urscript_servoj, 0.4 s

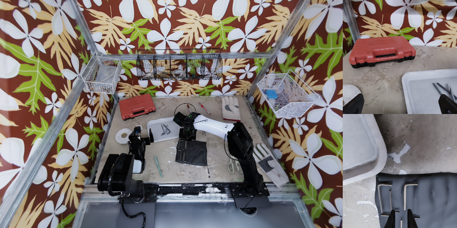R joints 46 125 103 -63 -1 57, 300 14 63, 4 5 -100, -19 -98 -5, 13. L joints -5 85 8 67 -6 -3, 345 290 125, 98 1 -18, 2 -100 3, 94. Camera -118 114 892, 61 -1 -79, -5 -100 -2
servoj([0.8090, 2.1793, 1.7902, -1.1036, -0.0153, 0.9913]) # right
rq_move(220) # right
servoj([-0.0787, 1.4786, 0.1402, 1.1713, -0.1083, -0.0482]) # left
rq_move(0) # left

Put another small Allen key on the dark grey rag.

servoj([0.5860, 2.1919, 1.8680, -1.1524, -0.0167, 1.1242]) # right
rq_move(198) # right
